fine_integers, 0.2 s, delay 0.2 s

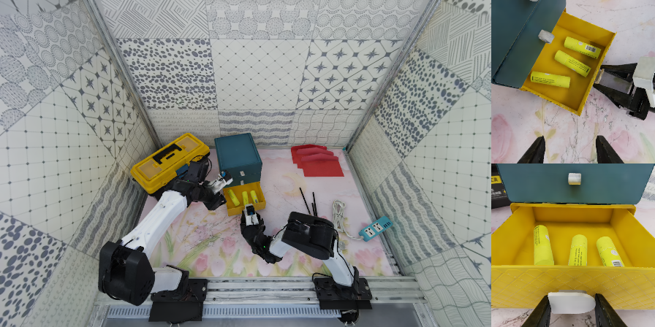R 300 46 41, 94 22 -27, 23 -97 1, 37. L 300 160 179, 34 -45 -83, -79 -61 1, 43. Camera -110 63 901, 63 -1 -77, -1 -100 0
30011,4590,4077,-23852,-2833,-18174,3656,29988,16019,17948,24909,-12120,7593,4300

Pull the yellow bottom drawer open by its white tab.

25276,3245,4191,-24010,-2908,-18085,0,30003,16005,17957,24902,-12108,7600,4242
